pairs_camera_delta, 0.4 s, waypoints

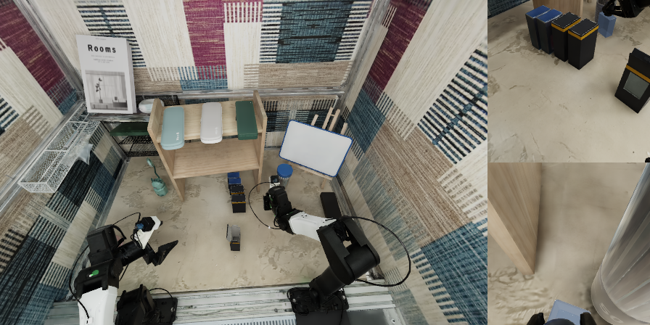R 123 142 943, -12 -28 95, 99 -10 9, 22. L -263 240 699, 64 -22 74, 71 55 -45, 92. Camera 900, 0 -64 -77

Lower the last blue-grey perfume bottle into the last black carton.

R: position x=+4 y=+5 z=-24 rotation rx=-0.9 ry=+1.2 rz=-0.2 grip=-5 | L: position x=+0 y=+0 z=+0 grip=+1
